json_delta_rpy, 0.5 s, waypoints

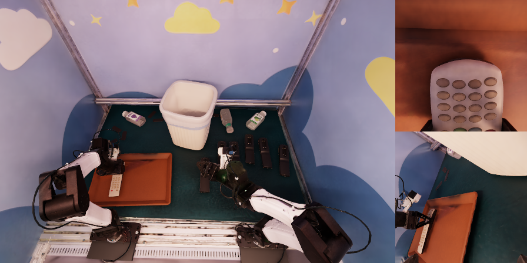R 256 -65 153, 60 73 -32, 29 -57 -77, 77. L 274 378 36, 24 1 -97, 10 -100 1, 49. Camera -123 -55 895, 61 3 -79, 4 -100 -1

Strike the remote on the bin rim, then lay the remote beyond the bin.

{"right": {"position": {"x": -20.4, "y": 45.0, "z": 100.0}, "rotation": {"roll": 26.5, "pitch": -2.9, "yaw": 10.3}}, "left": {"position": {"x": 9.4, "y": -50.6, "z": 57.2}, "rotation": {"roll": -15.6, "pitch": -13.0, "yaw": 4.5}, "grip": 0.07}}
